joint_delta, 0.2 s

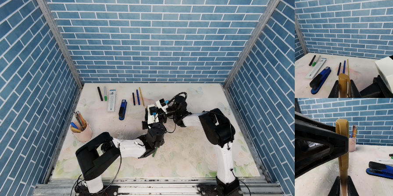R joints 26 126 70 56 -77 1, 357 47 157, -21 98 0, 98 21 -2, 10. L joints -57 101 50 50 -71 0, 348 54 222, 97 23 -1, 23 -97 -2, 16. Camera -120 73 888, 64 -2 -77, -1 -100 1

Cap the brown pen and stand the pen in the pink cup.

R500497501504502499490 L500516485456500513484
